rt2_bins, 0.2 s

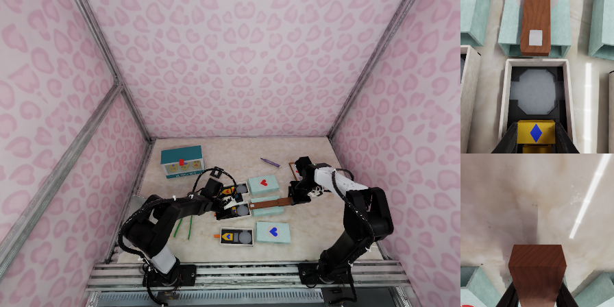R 292 -227 50, -2 21 -98, -99 -12 0, 34. L 254 51 28, 10 -66 -74, -99 -16 0, 35. Camera -112 66 893, 64 0 -77, -1 -100 0

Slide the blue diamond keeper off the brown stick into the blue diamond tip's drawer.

0 128 128 128 128 128 128 255 128 128 132 128 128 128 117
